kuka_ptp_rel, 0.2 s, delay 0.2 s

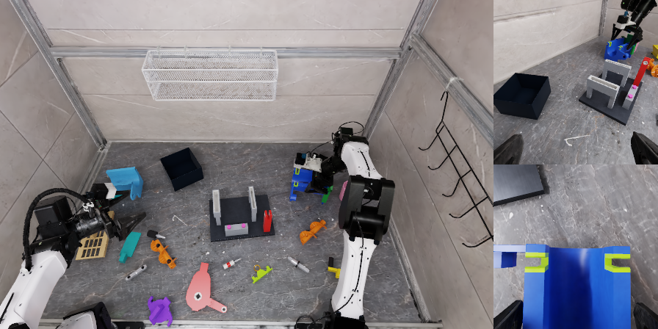R joints -9 131 112 -64 -29 -88, 481 -297 89, 18 47 -86, 98 -19 10, 94. L joints 19 58 32 -9 63 31, 288 247 217, 65 -72 -24, -74 -67 0, 94. Camera -115 -77 873, 65 1 -76, 1 -100 0

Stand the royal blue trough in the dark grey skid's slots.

R: GRIP(52.0)
